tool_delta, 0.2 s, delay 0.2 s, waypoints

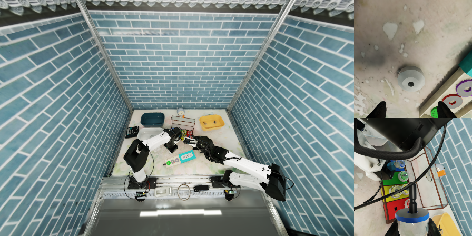R 112 688 372, -47 45 76, 35 -69 63, 31. L -45 828 339, 0 100 0, 73 0 -68, 57. Camera 891, 1 77 63, 100 -1 0

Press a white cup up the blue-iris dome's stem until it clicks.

R500501500500501500489 L495500532499500503501
